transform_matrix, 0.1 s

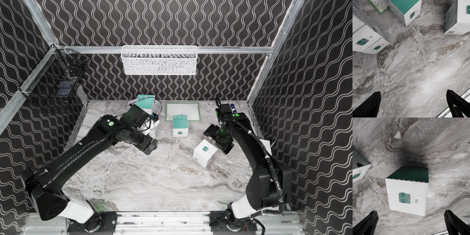R 308 -242 163, 19 12 -98, -67 -71 -22, 92. L 274 71 243, 35 -28 -89, -64 -77 -1, 92. Camera -123 -47 895, 63 -1 -78, -1 -100 1
right matrix: 0.722 -0.667 0.185 0.308 -0.690 -0.713 0.123 -0.242 0.050 -0.216 -0.975 0.163; gripper: 0.092
left matrix: 0.688 -0.635 0.351 0.274 -0.569 -0.772 -0.282 0.071 0.450 -0.006 -0.893 0.243; gripper: 0.092

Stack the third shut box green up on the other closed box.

right matrix: 0.716 -0.687 0.125 0.302 -0.698 -0.703 0.135 -0.229 -0.005 -0.184 -0.983 0.152
left matrix: 0.704 -0.634 0.320 0.268 -0.579 -0.774 -0.258 0.084 0.411 -0.003 -0.912 0.234
